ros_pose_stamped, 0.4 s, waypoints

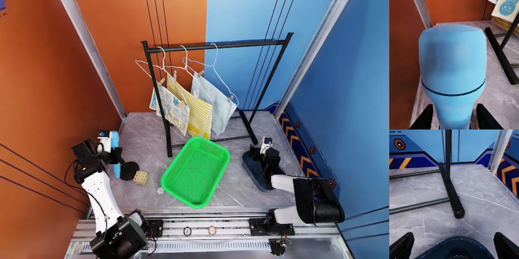R 378 -323 109, 94 -14 -32, -15 -99 1, 93. L 288 428 239, 81 3 -59, 0 -100 -6, 53. Camera -129 54 877, 64 -1 -77, -1 -100 0
right_pose: {position: {x: 0.3785, y: -0.3230, z: 0.1086}, orientation: {x: 0.811, y: -0.059, z: 0.580, w: 0.045}}
right_gripper: {position: 0.0934}
left_pose: {position: {x: 0.2884, y: 0.4281, z: 0.2393}, orientation: {x: -0.891, y: 0.014, z: -0.454, w: 0.025}}
left_gripper: {position: 0.0529}

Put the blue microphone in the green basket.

left_pose: {position: {x: 0.2897, y: 0.4302, z: 0.2323}, orientation: {x: -0.892, y: 0.006, z: -0.450, w: 0.030}}
left_gripper: {position: 0.0524}
